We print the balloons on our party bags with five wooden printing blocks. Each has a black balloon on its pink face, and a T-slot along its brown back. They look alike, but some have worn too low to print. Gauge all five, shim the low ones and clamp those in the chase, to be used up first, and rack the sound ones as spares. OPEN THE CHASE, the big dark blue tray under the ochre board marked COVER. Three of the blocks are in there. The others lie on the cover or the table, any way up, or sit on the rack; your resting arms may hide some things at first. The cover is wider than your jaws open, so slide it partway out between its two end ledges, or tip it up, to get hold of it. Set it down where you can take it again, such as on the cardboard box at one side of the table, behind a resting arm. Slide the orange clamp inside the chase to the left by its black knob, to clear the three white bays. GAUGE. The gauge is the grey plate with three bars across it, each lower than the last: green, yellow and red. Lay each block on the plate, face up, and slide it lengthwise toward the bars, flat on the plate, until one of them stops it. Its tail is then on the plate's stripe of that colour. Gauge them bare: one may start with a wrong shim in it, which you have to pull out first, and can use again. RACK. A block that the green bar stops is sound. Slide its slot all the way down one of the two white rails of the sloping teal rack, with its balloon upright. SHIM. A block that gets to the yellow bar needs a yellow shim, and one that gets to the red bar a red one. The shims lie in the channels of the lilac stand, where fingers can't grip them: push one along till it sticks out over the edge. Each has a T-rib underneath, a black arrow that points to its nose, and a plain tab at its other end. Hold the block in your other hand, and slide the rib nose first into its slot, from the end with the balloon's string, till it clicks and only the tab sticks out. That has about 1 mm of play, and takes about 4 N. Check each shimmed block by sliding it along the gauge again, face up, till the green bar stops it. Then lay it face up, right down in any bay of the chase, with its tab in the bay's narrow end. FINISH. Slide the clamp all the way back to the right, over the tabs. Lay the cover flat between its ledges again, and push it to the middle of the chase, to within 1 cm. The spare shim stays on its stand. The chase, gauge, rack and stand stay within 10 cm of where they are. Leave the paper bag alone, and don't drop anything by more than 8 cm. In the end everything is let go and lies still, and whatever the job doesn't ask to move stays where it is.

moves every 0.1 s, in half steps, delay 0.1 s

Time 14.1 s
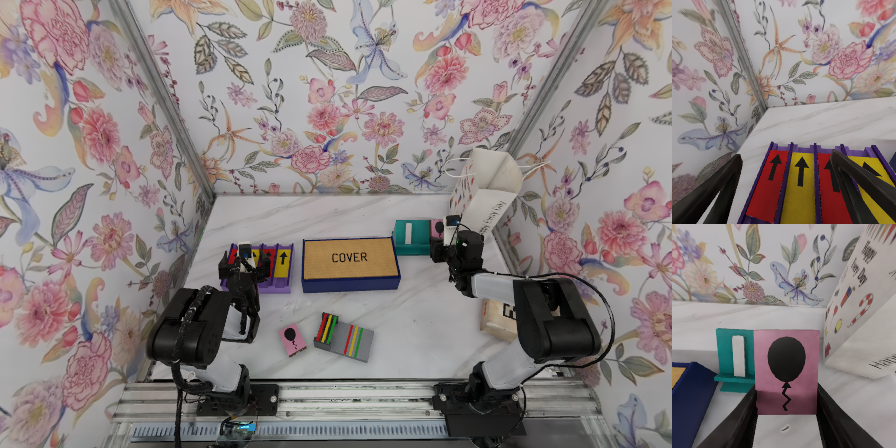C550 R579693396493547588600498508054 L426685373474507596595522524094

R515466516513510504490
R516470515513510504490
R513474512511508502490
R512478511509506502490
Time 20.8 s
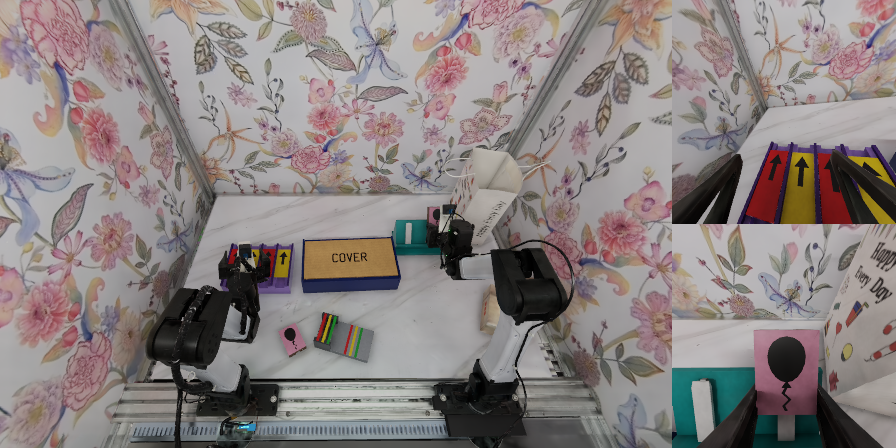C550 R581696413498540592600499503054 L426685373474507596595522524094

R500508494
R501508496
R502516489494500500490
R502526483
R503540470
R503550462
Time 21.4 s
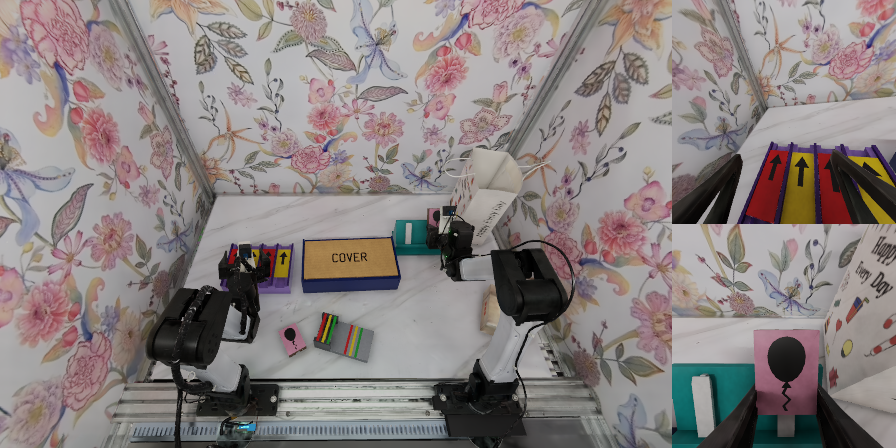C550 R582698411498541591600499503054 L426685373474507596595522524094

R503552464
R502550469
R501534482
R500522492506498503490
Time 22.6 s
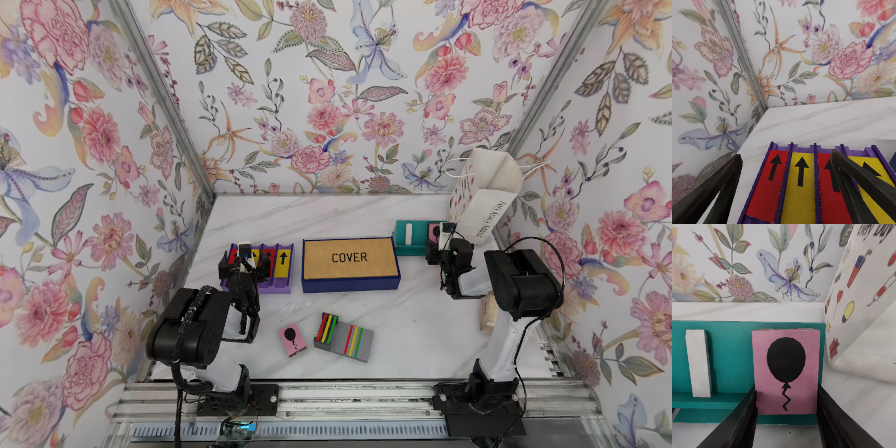C550 R582707403498541591600499503054 L426685373474507596595522524094

R501508501
R501508501
R501508501497500500518 L510500495485508502500
R501508501497500500518 L522502491469516504500
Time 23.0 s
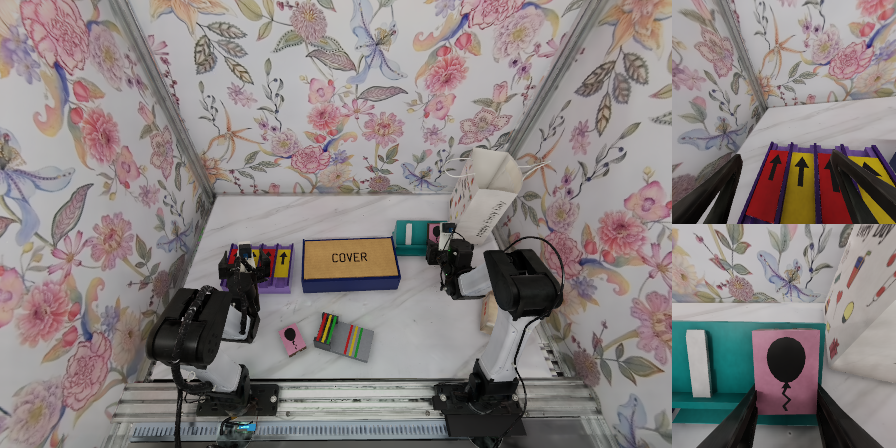C550 R582707403498541591600499503056 L426685373474508596595522523094

R500506503499500499514 L539498479449528505500
R496498504 L555508472429538506500
R496498504 L562534454407544507500
R497498503 L567562434390548505500
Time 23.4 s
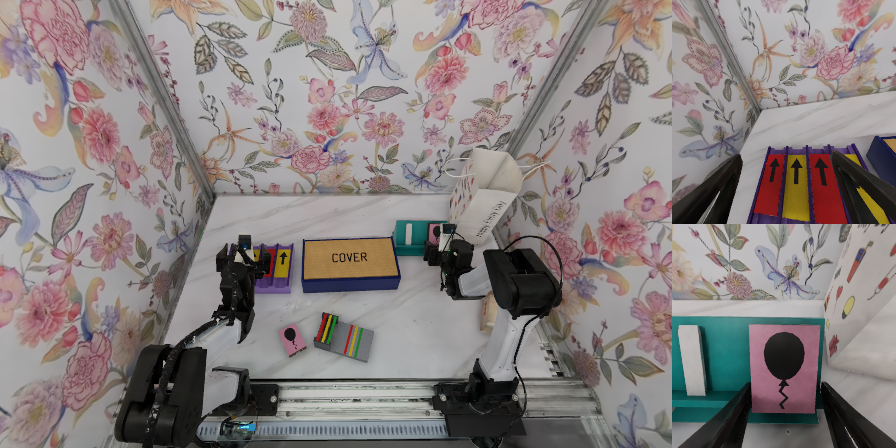C550 R583708403498542591600499502071 L430674372485517597596525511094

R499488483 L568570402380552501500
R501480460 L570554377378554494500
R471460446492498503505 L568534358385550489500
R442438442485496508505 L566524346390548483500
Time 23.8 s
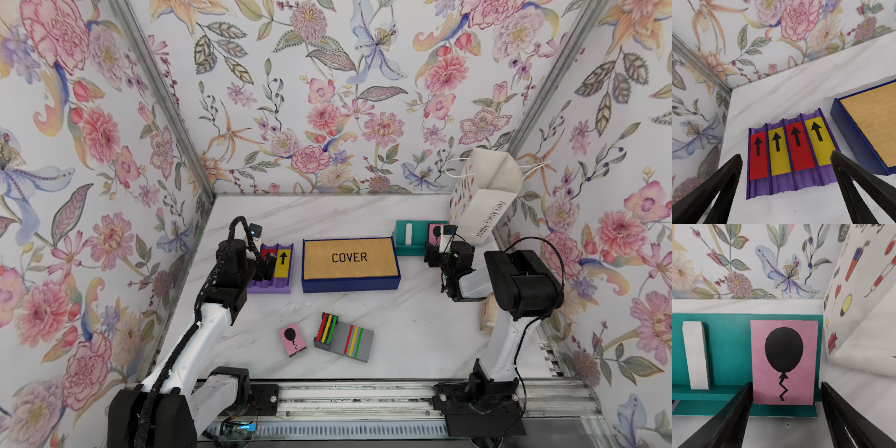C550 R583709399498544590600499503072 L438674366503556583595524480094

R393412475479494514500 L554528356406538484500
R364410497472496518500 L541536369422528485500
R350430506460500517500 L526536401444518490500
R354450496451506512500 L516520433464510492500
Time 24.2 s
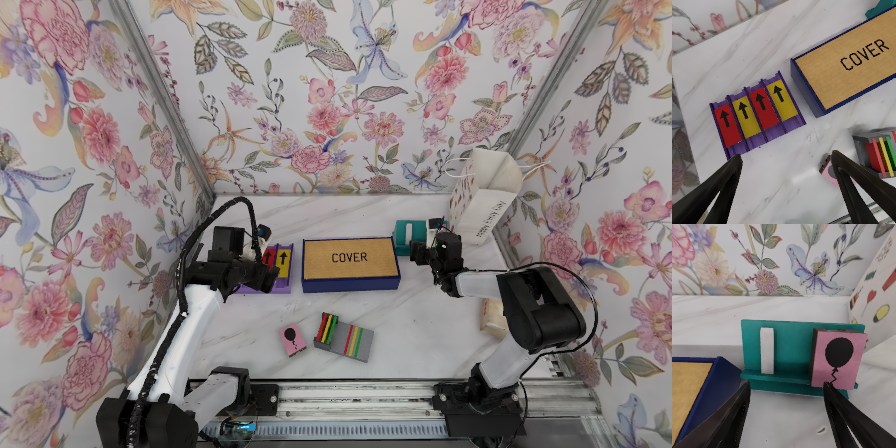C550 R563697396488553584599505511075 L445674352519582553590506458094

R362464476449510505500 L508508461480506495500
R364476467446512499500 L506500479490504496500
R368486454447514492500 L505496486494504497500
R370482449451514488500 L504494490496504496500
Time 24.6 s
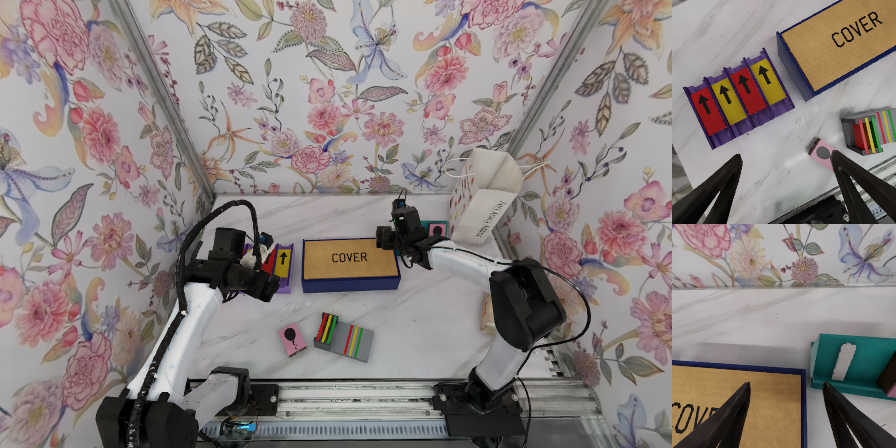C550 R534689396482570570598511514075 L446676346522587544589500455094

R384474442460514482500 L504492493
R399470442467514480500 L503496497
R433474446475516480500
R458478454479516481500
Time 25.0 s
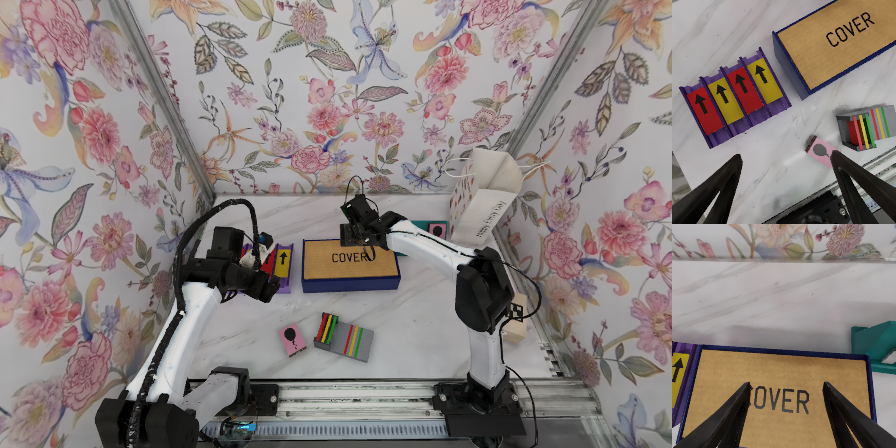C550 R509685390486583554599508513075 L446675345524587542589498454094

R493484469487514485500
R512486484495512490500
R521486492500510494500
R514480499506508497500
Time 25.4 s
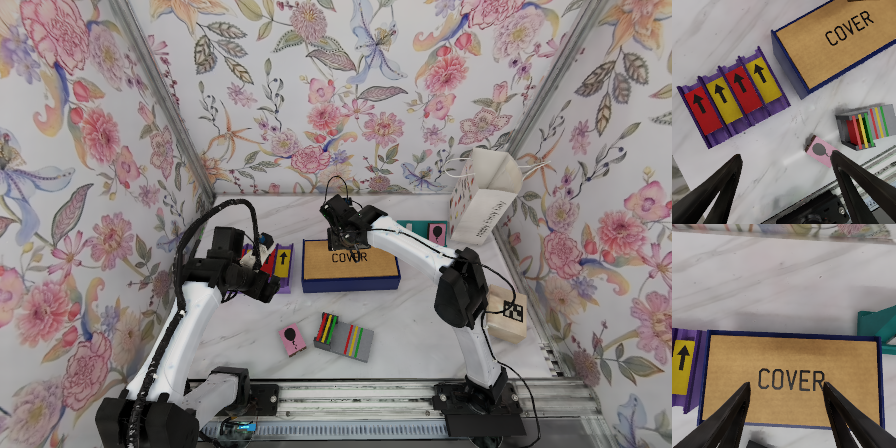C550 R504686384494588546599502510075 L447675345524588542589498454094

R509476505507508501500
R506476508509508502500
R503476508509506502500
R500476506507504504500
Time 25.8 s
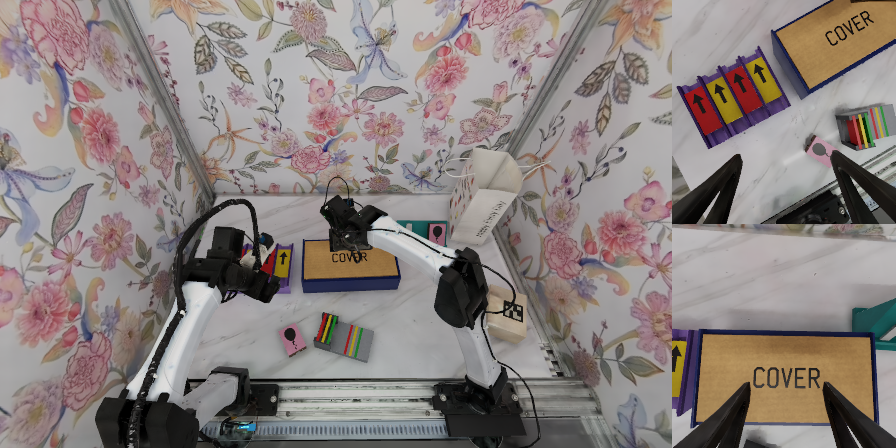C550 R506686384497589546600500508075 L447675345524588542589498454094

R499478504506502503500
R499480504
R497480503
R499484501
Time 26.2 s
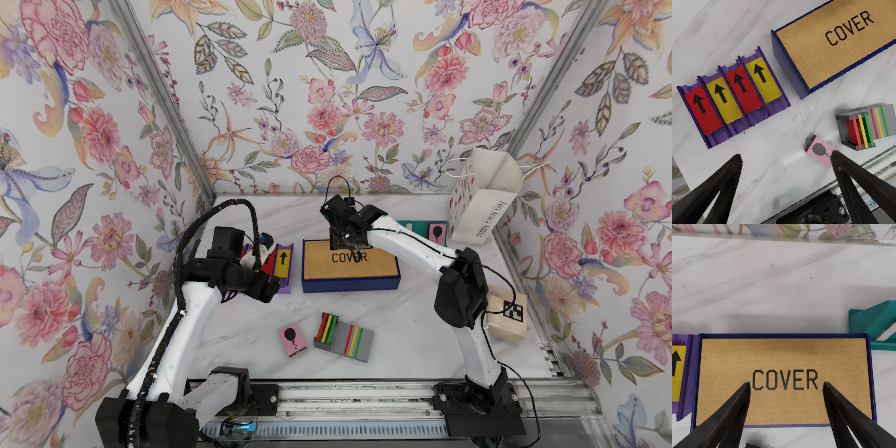C550 R506685385498588548600499506075 L447675345524588542589498454094

R499488499
R500490500
R500492500
R500496500
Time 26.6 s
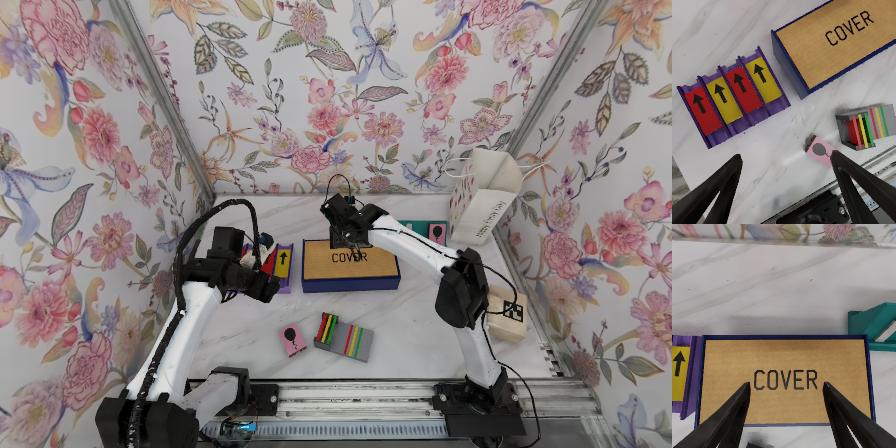C550 R506684385497587549600500506075 L447675345524588542589498454094

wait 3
R498512514
R496522531
R492540556
R492568577
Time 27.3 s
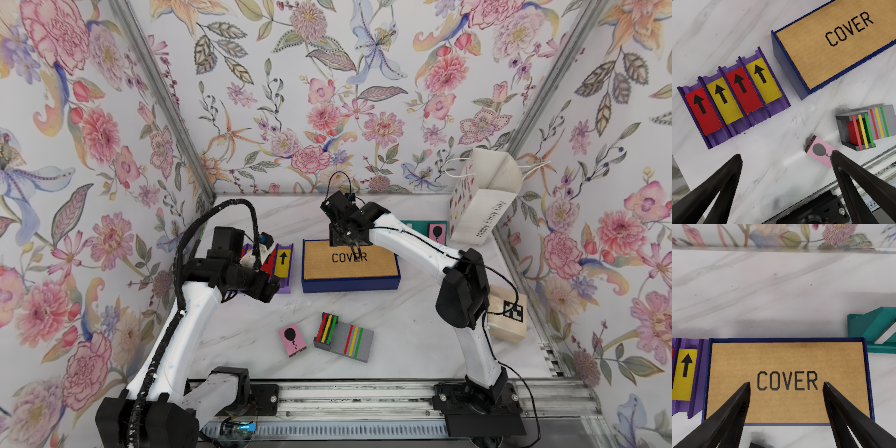C550 R505681387495586551600502506075 L447675345524588542589498454094

R492594582493498493500
R490604575490496493500
R487586556491494495500
R486568542493494496500
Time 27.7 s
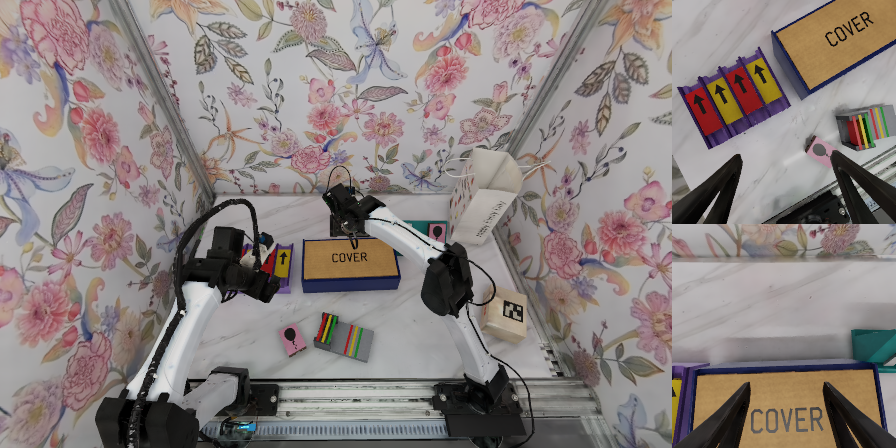C550 R506688400497586551600501503075 L447675345524587542589498454094

R487552523493492496500
R491548510491494498500
R496552499488494495500
R500554497488496495500
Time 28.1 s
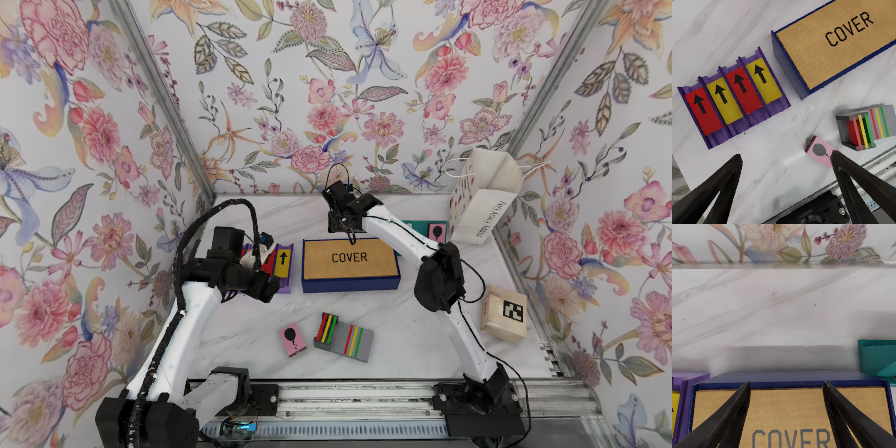C550 R504689404496585553600502504075 L447675345524587542589498454094

R500564497488496495500
R500576494490496493500
R500586492491496495500
R498590490493496496500
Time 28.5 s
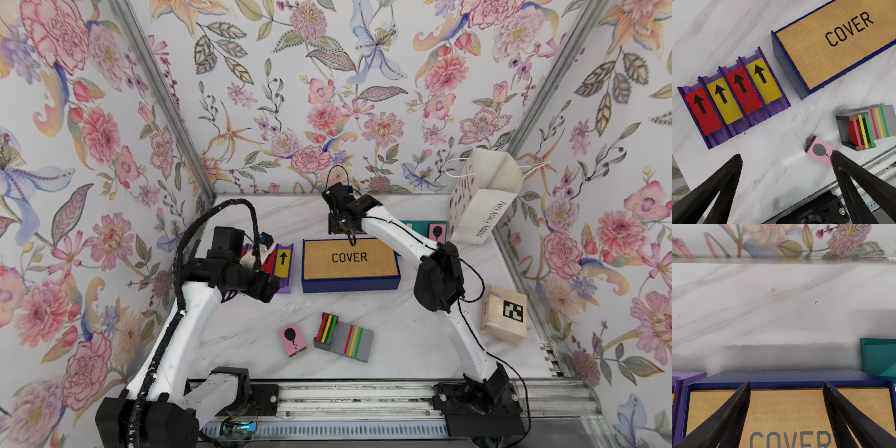C550 R504693403497586551600501504075 L447675345524587542589498454094

R494570495
R490546499
R486524503
R490516502
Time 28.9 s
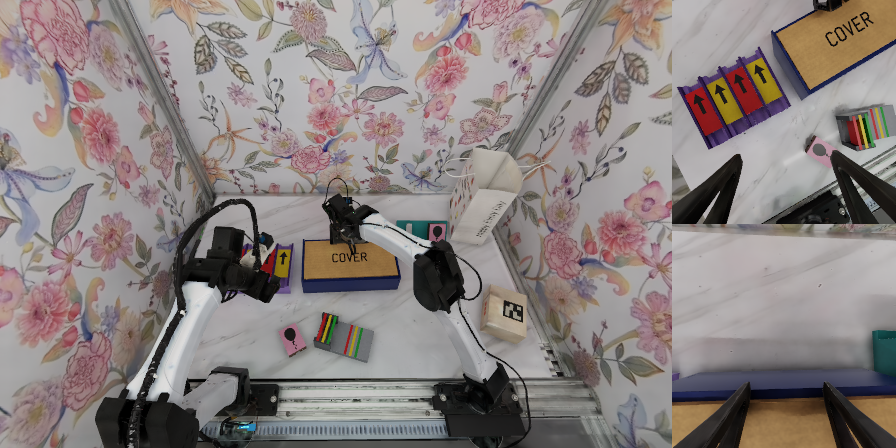C550 R506702402499588548600499505075 L447675345524587542589498454094

R492512500
R494512497
R497514486
R496516475
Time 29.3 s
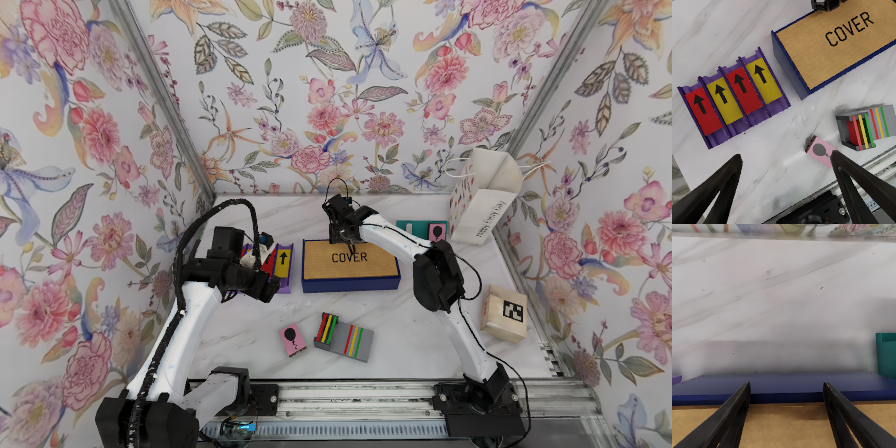C550 R505703403498587549600500505075 L447675345524587542589498454094

R501512460
R503512443
R501514433493498496500
R499518436493498496500
